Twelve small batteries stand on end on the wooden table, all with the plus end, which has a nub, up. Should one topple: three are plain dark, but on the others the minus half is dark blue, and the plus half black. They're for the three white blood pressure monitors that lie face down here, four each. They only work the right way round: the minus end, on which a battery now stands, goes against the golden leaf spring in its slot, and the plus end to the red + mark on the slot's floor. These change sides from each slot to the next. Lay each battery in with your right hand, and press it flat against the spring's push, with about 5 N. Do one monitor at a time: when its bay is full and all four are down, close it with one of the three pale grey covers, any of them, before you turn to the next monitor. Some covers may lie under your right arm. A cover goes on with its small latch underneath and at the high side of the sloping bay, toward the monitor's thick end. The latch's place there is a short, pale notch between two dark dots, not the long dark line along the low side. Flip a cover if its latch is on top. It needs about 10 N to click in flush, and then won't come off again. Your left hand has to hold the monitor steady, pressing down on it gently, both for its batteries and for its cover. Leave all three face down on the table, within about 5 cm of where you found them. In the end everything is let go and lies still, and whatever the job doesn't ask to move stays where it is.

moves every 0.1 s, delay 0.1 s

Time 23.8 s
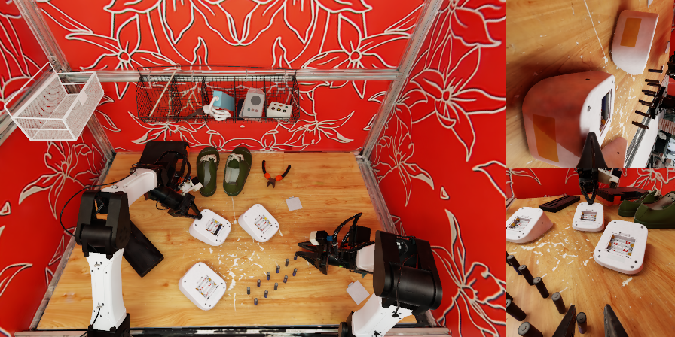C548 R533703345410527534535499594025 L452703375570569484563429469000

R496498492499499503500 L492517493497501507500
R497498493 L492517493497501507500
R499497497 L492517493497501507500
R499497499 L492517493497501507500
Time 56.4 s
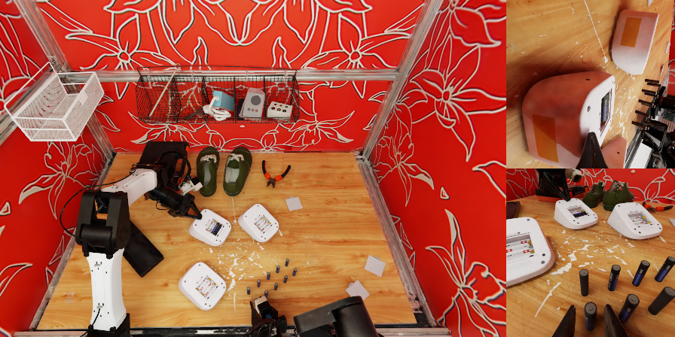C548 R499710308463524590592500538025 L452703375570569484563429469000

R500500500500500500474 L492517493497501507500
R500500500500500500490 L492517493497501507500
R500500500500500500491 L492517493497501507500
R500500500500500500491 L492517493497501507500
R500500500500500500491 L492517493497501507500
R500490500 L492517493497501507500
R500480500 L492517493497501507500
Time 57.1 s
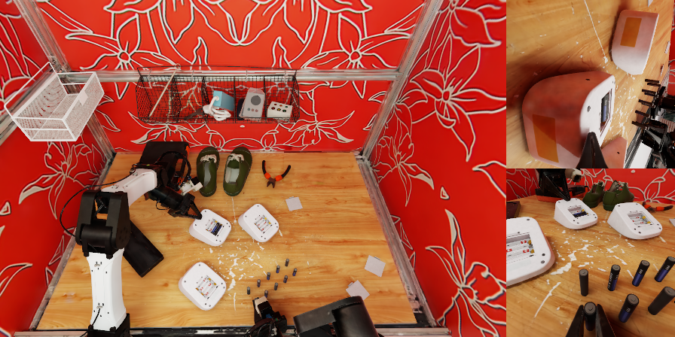C548 R499710308463524590592500538009 L452703375570569484563429469000

R500473501501495494491 L492517493497501507500
R499472502503489488491 L492517493497501507500
R498476506504485480491 L492517493497501507500
R493478509505482476491 L492517493497501507500
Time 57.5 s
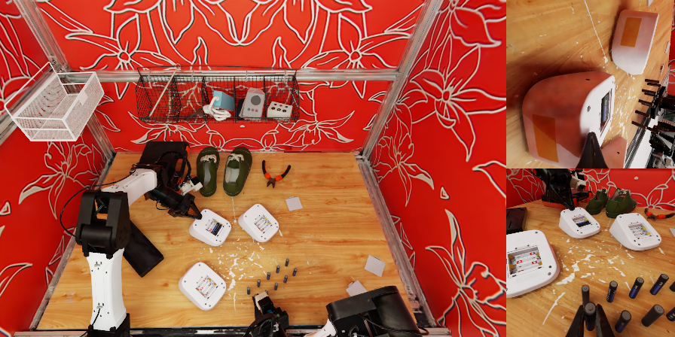C548 R499702309459525588590497543009 L452703375570569484563429469000

R485479512505480476491 L492517493497501507500
R483483514505477475491 L492517493497501507500
R481490515505476473491 L492517493497501507500
R478492515505474474491 L492517493497501507500
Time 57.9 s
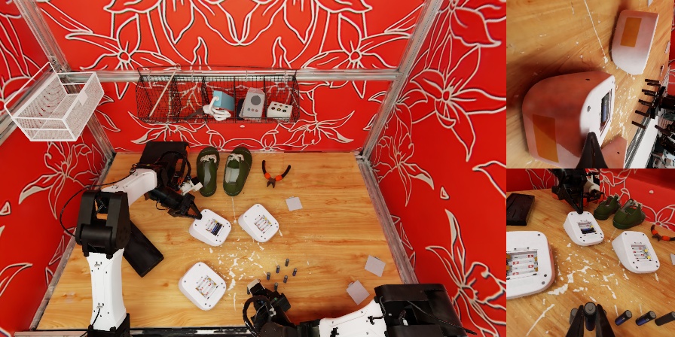C548 R498695316453531583582479554009 L452703375570569484563429469000

R473492514504473476491 L492517493497501507500
R469490514504472478491 L492517493497501507500
R468488514504472480491 L492517493497501507500
R468488515504472481491 L492517493497501507500
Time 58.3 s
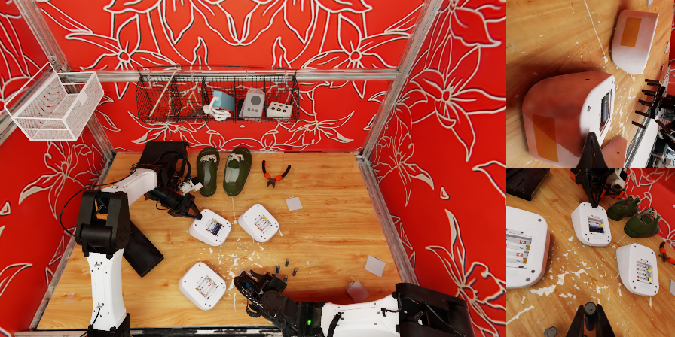C548 R494695323448542575562458566009 L452703375570569484563429469000

R469491515503473481491 L492517493497501507500
R471494515503473480491 L492517493497501507500
R472494515503473481491 L492517493497501507500
R473494516503474481491 L492517493497501507500
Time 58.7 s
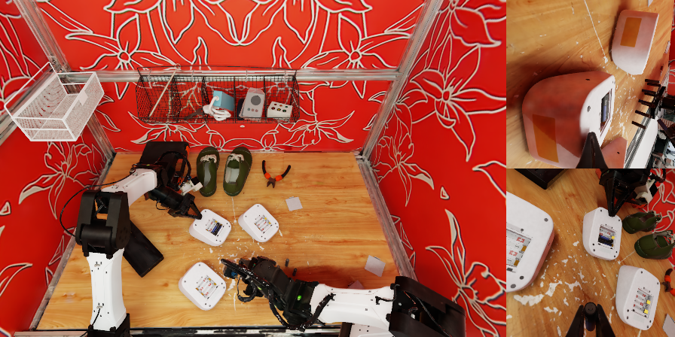C548 R488694331444552564537446576009 L452703375570569484563429469000

R474494517503474481491 L492517493497501507500
R475495517503474481491 L492517493497501507500
R477495518503475481491 L492517493497501507500
R478497518503475481491 L492517493497501507500
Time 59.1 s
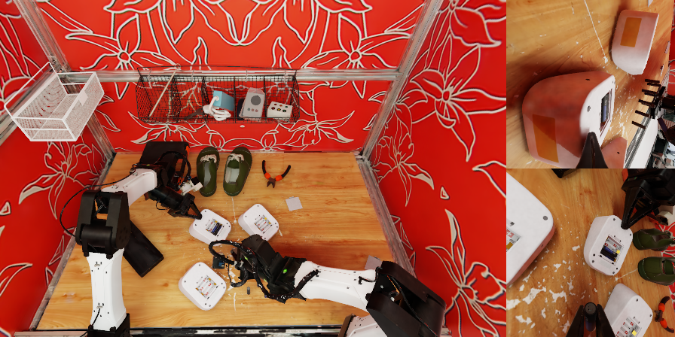C548 R482694338443561555512440579009 L452703375570569484563429469000

R479498518503475481491 L492517493497501507500
R480499518503476481491 L492517493497501507500
R481499517502476481491 L492517493497501507500
R482499517502476481491 L492517493497501507500
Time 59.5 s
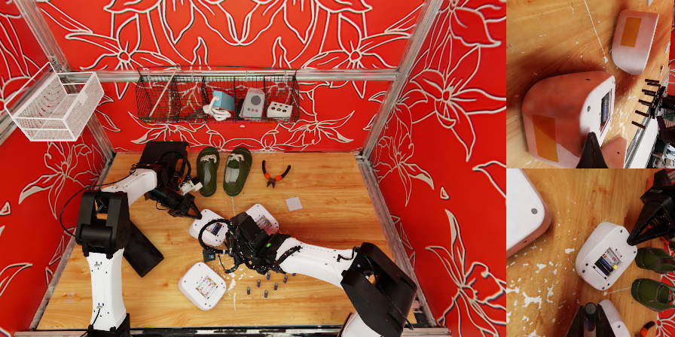C548 R475694348447572545480438576009 L452703375570569484563429469000

R483500518502477480491 L492517493497501507500
R485502518502477480491 L492517493497501507500
R486504517501477479491 L492517493497500507500
R488505516501478479491 L492517493497501507500
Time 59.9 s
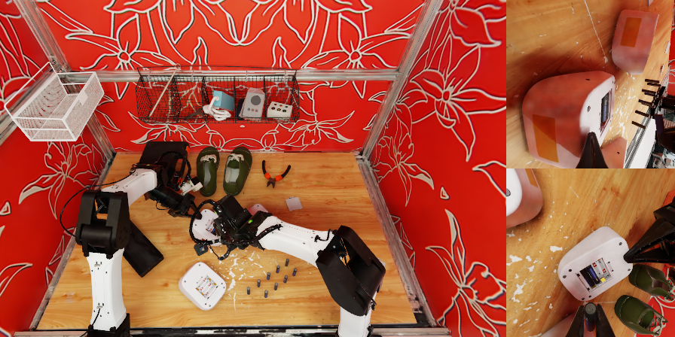C548 R469695356454580538453442567009 L452703375570569484563429469000

R489507516501478479491 L492517493497501507500
R491509516501478478491 L492517493497501507500
R495514513501479477491 L492517493497501507500
R499518509501480477491 L492517493497501507500
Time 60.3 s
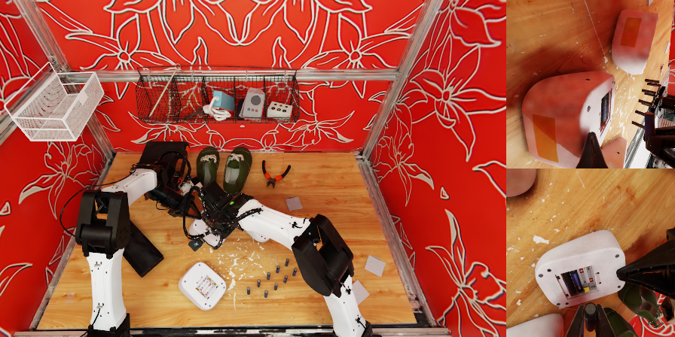C548 R462697363463587532431451553009 L452703375570569484563429469000

R504515501500485482491 L492517493497501507500
R505514497499491488491 L492517493497501507500
R503511497499495494491 L492517493497501507500
R499508500499497497491 L492517493497501507500
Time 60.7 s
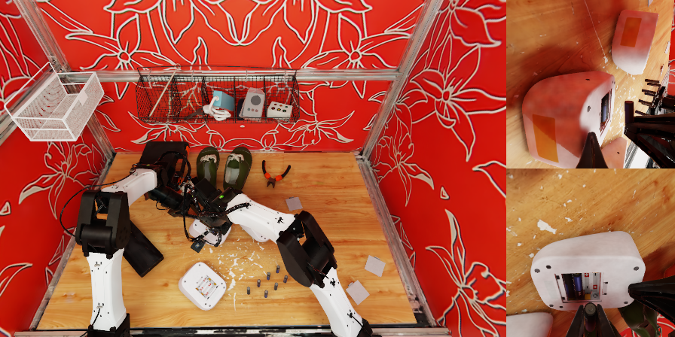C548 R463702366473592528418463543009 L452703375570569484563429469000

R497507501 L492517493497501507500
R496507501 L492517493497501507500
R495506502 L492517493497501507500
R494504502 L492517493497501507500
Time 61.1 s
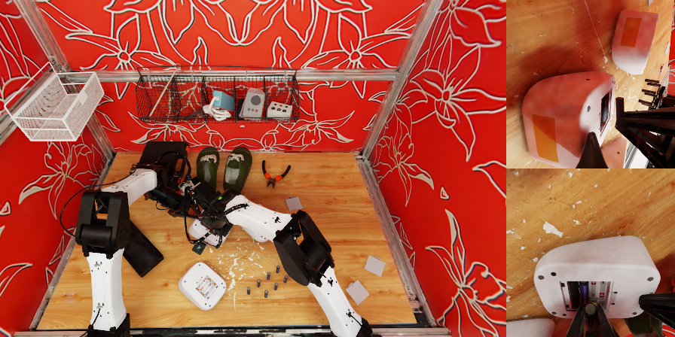C548 R463706365476593527416466542009 L452703375570569484563429469000

R493504503 L492517493497501507500
R493504503 L492517493497501507500
R494502502 L492517493497501507500
R494500502 L492517493497501507500
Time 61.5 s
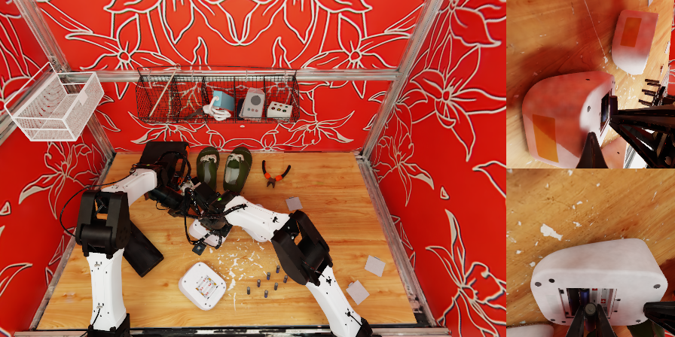C548 R463708366476593527416466542009 L452703375570569484563429469000

R494498501 L492517493497501507500
R495498501 L492517493497501507500
R495498501 L492517493497501507500
R495498501 L492517493497501507500
R495498500 L492517493497501507500
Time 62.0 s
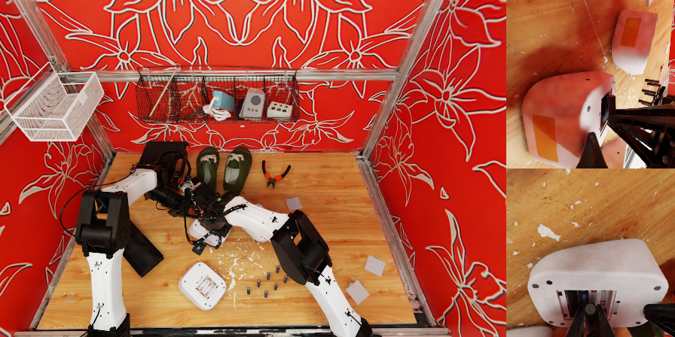C548 R462708366475593527416466542009 L452703375570569484563429469000

R497498499 L492517493497501507500
R498499498 L492517493497501507500
R499500498 L492517493497501507500
R499500498 L492517493497501507500
R499500498 L492517493497501507500
L492517493497501507500
L492517493497501507500
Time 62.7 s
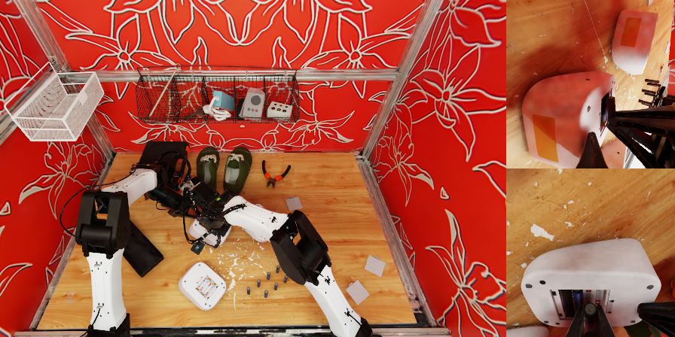C548 R461707367475593528416465541009 L452703375570569484563429469000

L492517493497501507500
R501501499 L492517493497501507500
R500502500 L492517493497501507500
R500503500 L492517493497501507500
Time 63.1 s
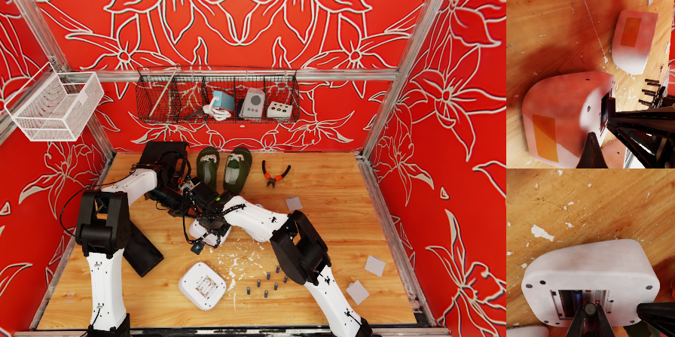C548 R461707366475593528416465541009 L452703375570569484563429469000

R500503500500500500514 L492517493497501507500
R500502500500500500512 L492517493497501507500
R499501500500500500510 L492517493497501507500
L492517493497501507500
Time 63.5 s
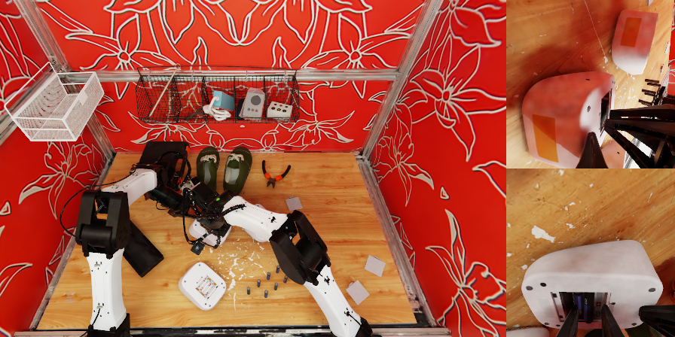C548 R461708366475593527416465542020 L452703375570569484563429469000

L492517493497501507500
L492517493497501507500
R505494504500500502500 L492517493497501507500
R510488508 L492517493497501507500
R512488511499500503500 L492517493497501507500
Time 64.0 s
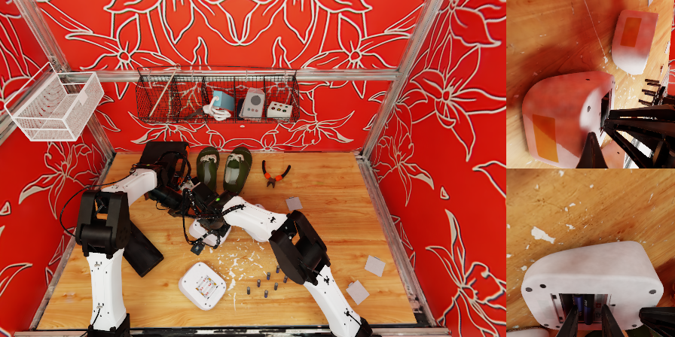C548 R461708366475593527416465541020 L452703375570569484563429469000

R512488512499500504500 L492517493497501507500
R512487513499500504500 L492517493497501507500
R509487509500500504500 L492517493497501507500
R503490505500499503487 L492517493497501507500
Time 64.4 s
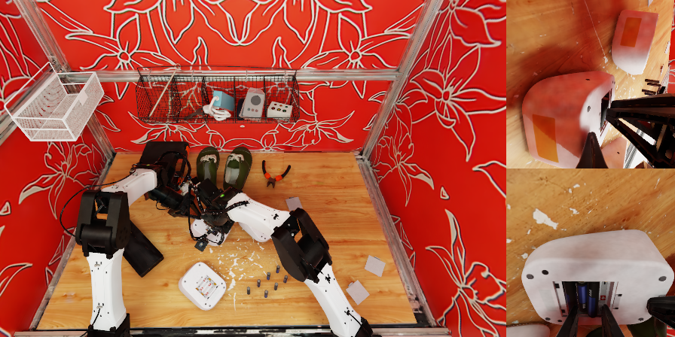C548 R464708369474593526416465542020 L452703375570569484563429469000

R500493503500499502487 L492517493497501507500
R499493503500500502493 L492517493497501507500
R499495503 L492517493497501507500
R500500503 L492517493497501507500
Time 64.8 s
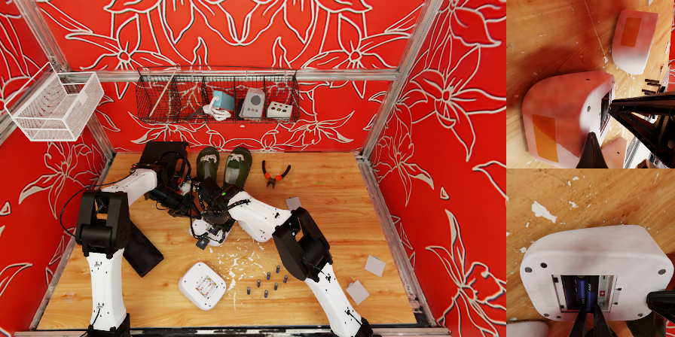C548 R464707370473593526416464541005 L452703375570569484563429469000

R501501503 L492517493497501507500
R501501503 L492517493497501507500
R501501503 L492517493497501507500
R501500503 L492517493497501507500
R501500503 L492517493497501507500
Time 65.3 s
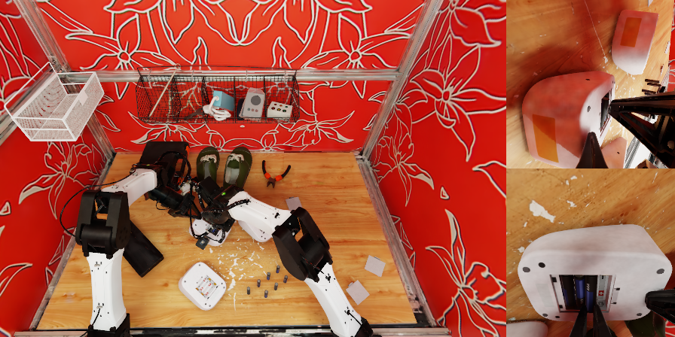C548 R464708370473593526416464541005 L452703375570569484563429469000

R501500502 L492517493497501507500
L492517493497501507500
L492517493497501507500
L492517493497501507500
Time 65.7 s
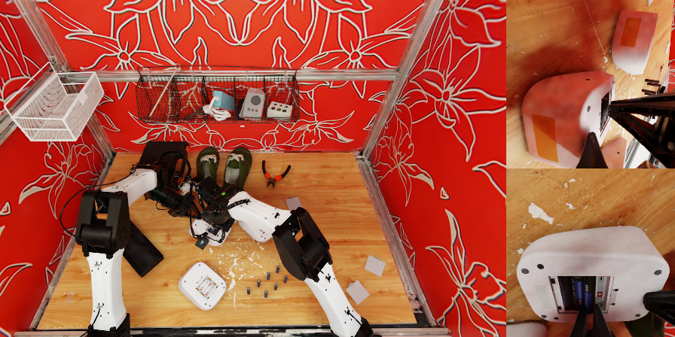C548 R463707370472593525416464541005 L452703375570569484563429469000

L492517493497501507500
L492517493497501507500
L492517493497501507500
L492517493497501507500
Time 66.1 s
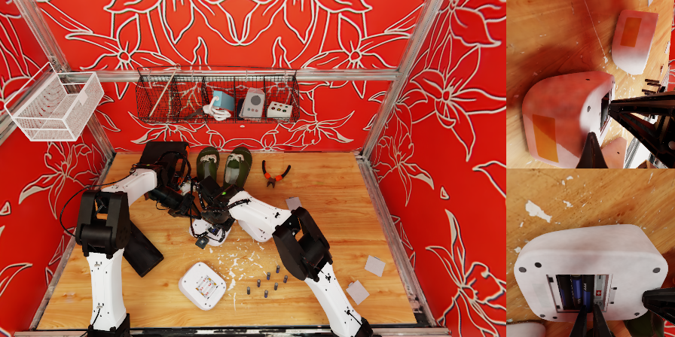C548 R463707371472592526417463541005 L452703375570569484563429469000

L492517493497501507500
L492517493497501507500
R502501500 L492517493497501507500
R504502502499501499500 L492517493497501507500
R503504502 L492517493497501507500
R502506502 L492517493497501507500
R502519496496499497500 L492517493497501507500
R502529492494499495500 L492517493497501507500
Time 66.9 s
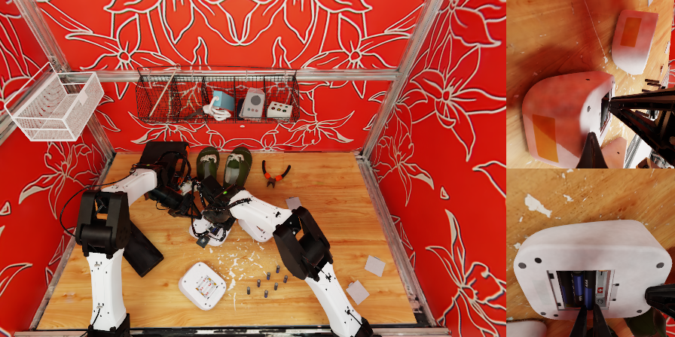C548 R464708371472593525417464542005 L452703375570569484563429469000

R503533490493499495500 L492517493497501507500
R504537487492499494500 L492517493497501507500
R506541485491499493500 L492517493497501507500
R507544484490498492500 L492517493497501507500
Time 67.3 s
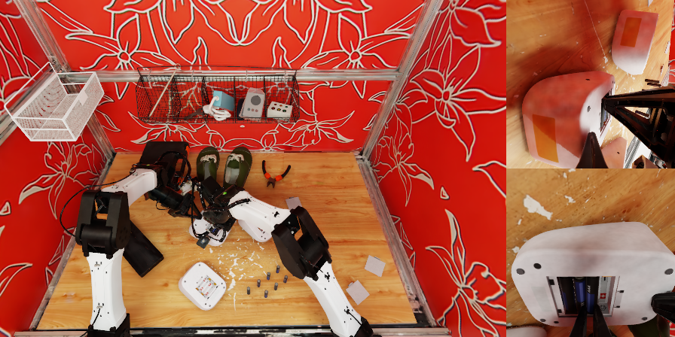C548 R464709371472593525417464542005 L452703375570569484563429469000

R510545483490499491500 L492517493497501507500
R511547482489499491500 L492517493497501507500
R512550481489499490500 L492517493497501507500
R513553479488499490500 L492517493497501507500
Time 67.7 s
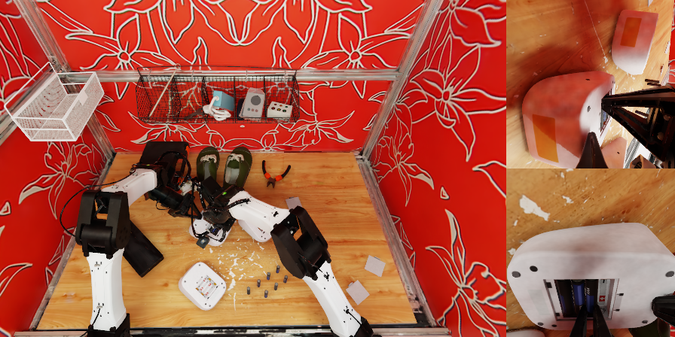C548 R464710372472593524417464542005 L452703375570569484563429469000

R513555478488499489500 L492517493497501507500
R514558477487498489500 L492517493497501507500
R514558477487498489500 L492517493497501507500
R514557478487498489500 L492517493497501507500
R514557478487499489500 L492517493497501507500
R514557478487499489500 L492517493497501507500
R514558477488499489500 L492516493497501507500
R514558477488499489500 L492517493497501507500
R514557477488499489500 L492517493497501507500
R514558477488498489500 L492517493497501507500
R514558477488498489500 L492517493497501507500
R511542483491499491500 L492517493497501507500
R508527488494500494500 L492517493497501507500
R504512494497500497500 L492517493497501507500
R501498499500500499500 L492517493497501507500
R502494498 L492517493497501507500
R502490497 L492517493497501507500
R502484495498505505521 L492517493497501507500
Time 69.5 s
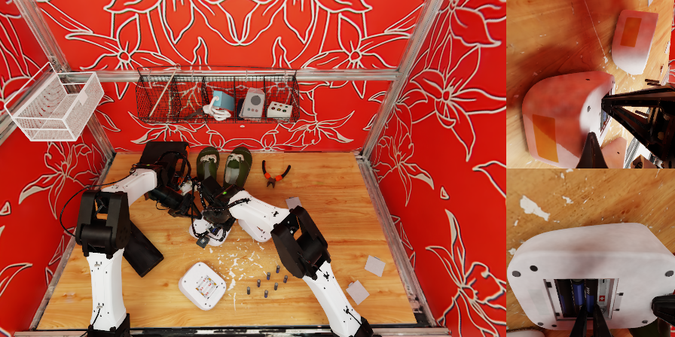C548 R464710372472593524417464542005 L452703375570569484563429469000

R503478494497511511521 L492517493497501507500
R505473488496516516512 L492517493497501507500
R506467485496519519500 L492517493497501507500
R503460486499521523500 L492517493497501507500
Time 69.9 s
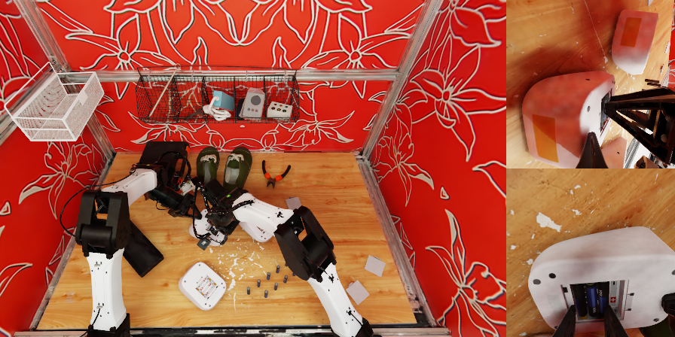C548 R466710368469592522423462551025 L452703375570569484563429469000

R500459486500522525500 L492517493497501507500
R499463486501522526500 L492517493497501507500
R498466486501522527500 L492517493497501507500
R498469486501522527500 L492517493497501507500
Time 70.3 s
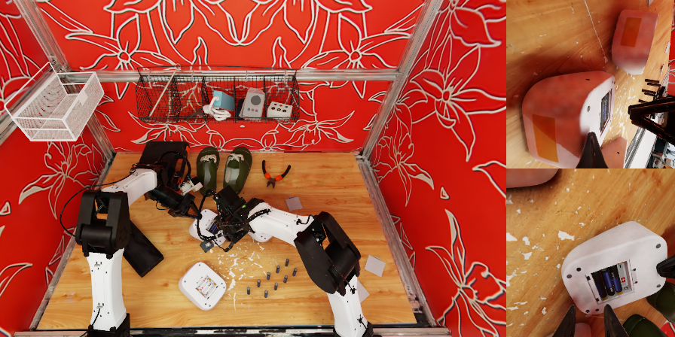C548 R471705360459587526442453566025 L452703375570569484563429469000

R497469487501522527500 L492517493497501507500
R495467487501522528500 L492517493497501507500
R494467485501522528500 L492517493497501507500
R495467484502522528500 L492517493497501507500
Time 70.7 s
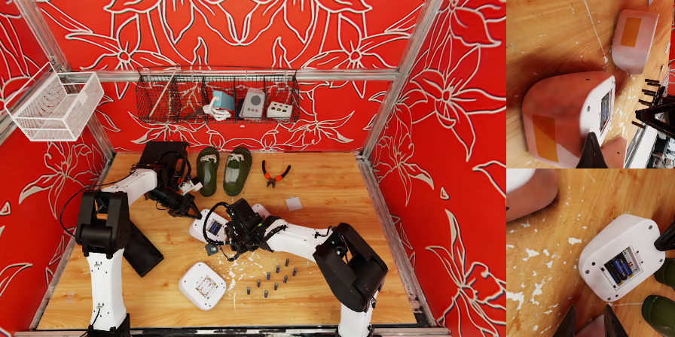C548 R476703353450580533467447578025 L452703375570569484563429469000

R497468486502523528500 L492517493497501507500
R498469488502523528500 L492517493497501507500
R500469489502524528500 L492517493497501507500
R500469489502524528500 L492517493497501507500
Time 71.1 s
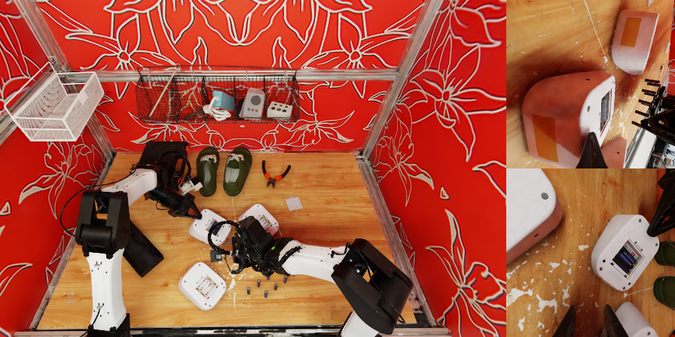C548 R479702345443571542493445583025 L452703375570569484563429469000

R501468489503524528500 L492517493497501507500
R502468489503525529500 L492517493497501507500
R503468490502525529500 L492517493497501507500
R504469490502526529500 L492517493497501507500
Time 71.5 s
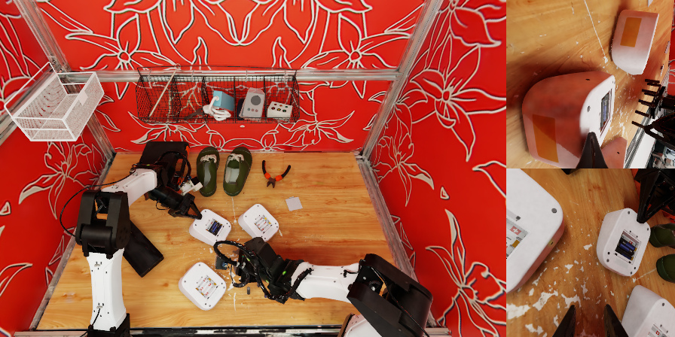C548 R482701337440561551519448584025 L452703375570569484563429469000

R505468490502526530500 L492517493497501507500
R507470489502527530500 L492517493497501507500
R509470490501527530500 L492517493497501507500
R510471490501528531500 L492517493497501507500
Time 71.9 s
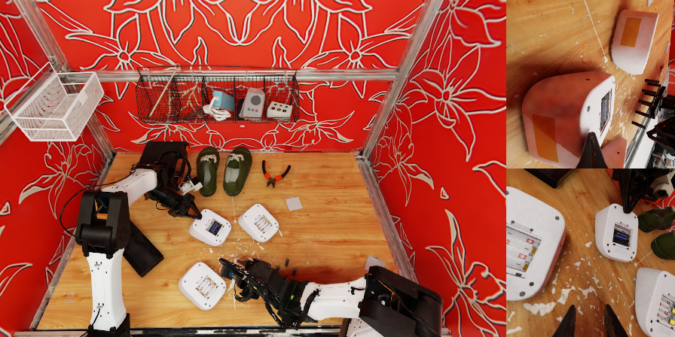C548 R485701329441552562543455578025 L452703375570569484563429469000

R512471490501528531500 L492517493497501507500
R514474489501529531500 L492517493497501507500
R515475490500529531500 L492517493497501507500
R516477490500529532500 L492517493497501507500
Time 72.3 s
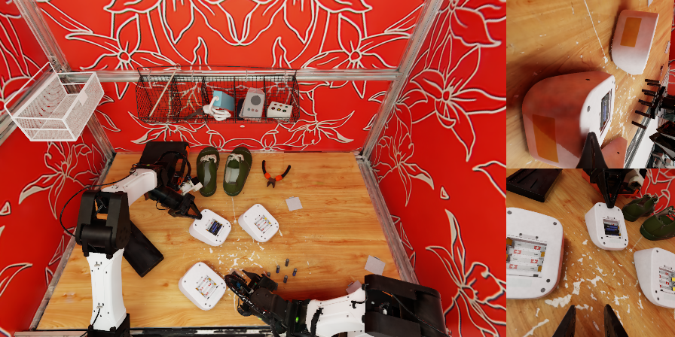C548 R488699322445542572565466569025 L452703375570569484563429469000

R518483489499530531500 L492517493497501507500
R515486495500524525500 L492517493497501507500
R515493499500524524500 L492517493497501507500
R514497502500524523500 L492517493497501507500
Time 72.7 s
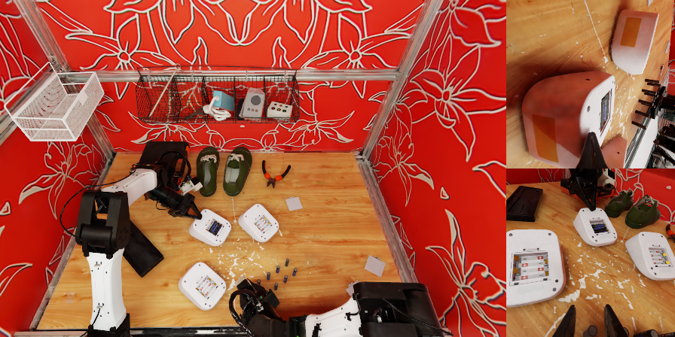C548 R491698316453533582582482555025 L452703375570569484563429469000

R510496500500519521500 L492517493497501507500
R505494501501514518500 L492517493497501507500
R501491503502510515500 L492517493497501507500
R499493503502508512500 L492517493497501507500
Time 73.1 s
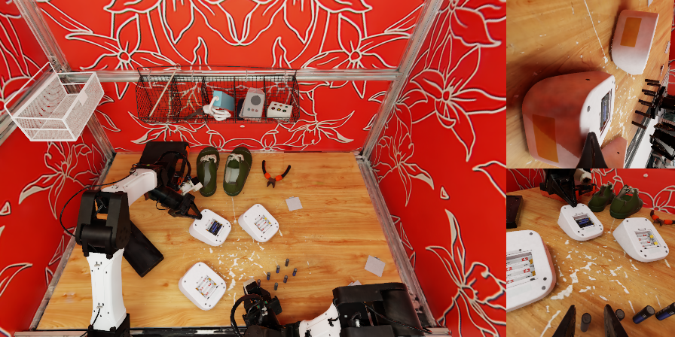C548 R494702316461531587590491543025 L452703375570569484563429469000

R498494502502506510500 L492517493497501507500
R497492501502505510500 L492517493497501507500
R497493501503504509500 L492517493497501507500
R497494501503504509500 L492517493497501507500
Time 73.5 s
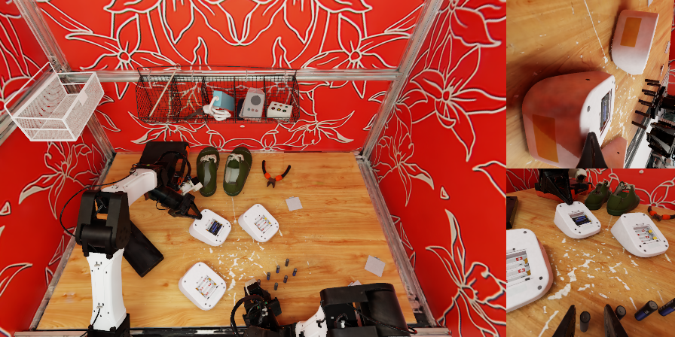C548 R495704316463530588591494541025 L452703375570569484563429469000

R498493500503504508500 L492517493497501507500
R499491500503504507500 L492517493497501507500
R499489500503504507500 L492517493497501507500
R500489501503503507500 L492517493497501507500
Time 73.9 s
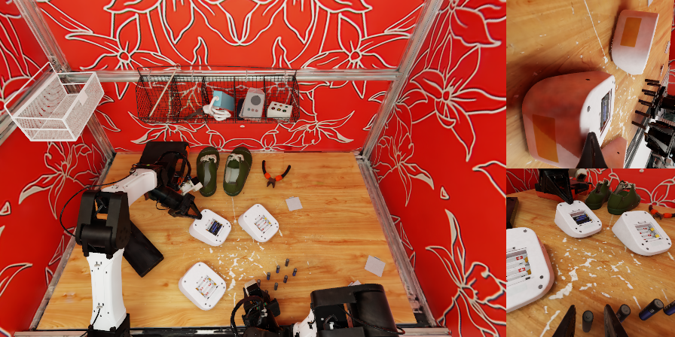C548 R494706316463530588591495541025 L452703375570569484563429469000

R500489501503503506500 L492517493497501507500
R500490501502503506500 L492517493497501507500
R501492500502503504500 L492517493497501507500
R501494500501502503500 L492517493497501507500
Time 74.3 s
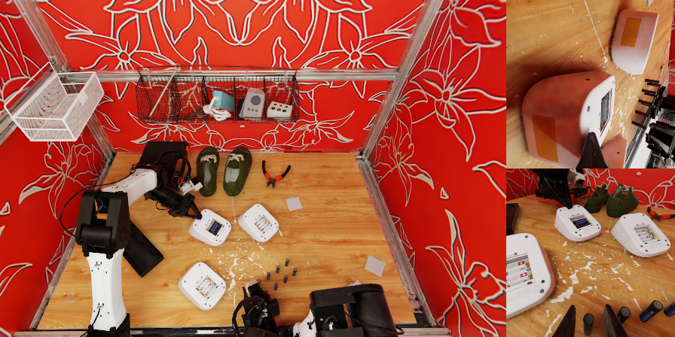C548 R494704316463527589592497539025 L452703375570569484563429469000

R500495500501502503500 L492517493497500507500
R499496501 L492517493497501507500
R498497500 L492517493497501507500
R498498500 L492517493497501507500
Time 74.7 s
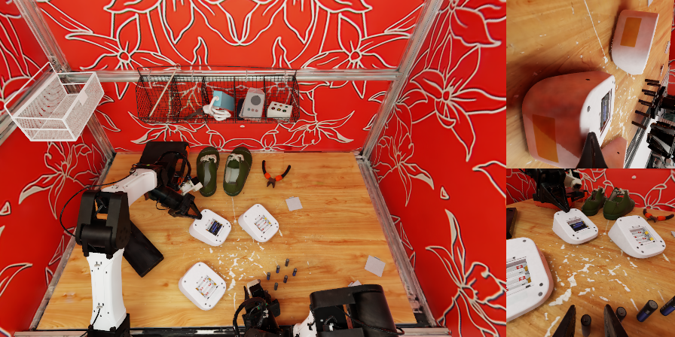C548 R495703317464525590593498537025 L452703375570569484563429469000

R498499500 L492517493497501507500
R498499500 L492517493497501507500
R498499500 L492517493497501507500
R498499500 L492517493497501507500
L492517493497501507500
L492517493497501507500
L492517493497501507500
L492517493497501507500
R499506499 L492517493497501507500
R498511498 L492517493497501507500
